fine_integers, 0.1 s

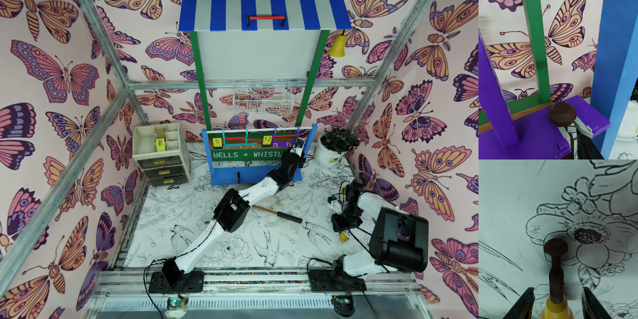R 195 -380 32, -10 -3 -99, 25 -97 0, 42. L 527 -219 196, 90 -43 -5, -43 -90 -4, 26. Camera -115 62 903, 63 0 -78, -1 -100 -1
19510,-37986,3193,30949,3938,-1601,4171,52690,-21925,19552,20366,-5058,19504,2572

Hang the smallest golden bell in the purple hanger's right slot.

19569,-37970,1733,30993,3822,-1593,4188,52303,-21939,19772,20341,-5027,19507,2658
